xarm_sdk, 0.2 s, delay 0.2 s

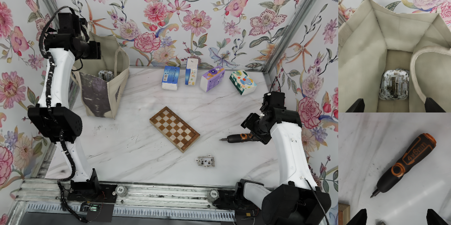R 240 -344 159, 34 -6 -94, -61 -77 -17, 68. L 504 346 318, 71 7 -71, 7 -100 -2, 68. Camera -150 -14 859, 55 2 -83, 4 -100 0
right.set_servo_cartesian([240.4, -344.5, 159.2, -169.6, -17.4, -41.5])
right.set_gripper_position(607)
left.set_servo_cartesian([504.5, 345.8, 317.7, -178.4, -45.1, 3.2])
left.set_gripper_position(606)

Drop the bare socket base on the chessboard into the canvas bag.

right.set_servo_cartesian([240.3, -344.5, 159.0, -169.7, -17.4, -41.5])
right.set_gripper_position(613)
left.set_servo_cartesian([515.3, 346.1, 322.2, -179.5, -47.4, 4.1])
left.set_gripper_position(621)
